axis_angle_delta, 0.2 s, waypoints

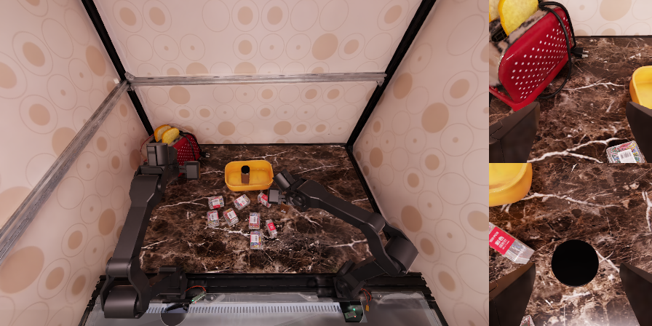R 306 -131 131, 49 -5 -87, -11 -99 0, 63. L 354 301 290, 78 1 -62, 0 -100 -2, 63. Camera -124 55 876, 64 0 -77, -1 -100 -1

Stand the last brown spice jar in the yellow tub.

right position: 0.5 0.1 -1.2; rotation: -0.19 0.59 0.78 0.3; gripper: 6.3
left rotation: -0.30 -0.30 -0.91 0.1
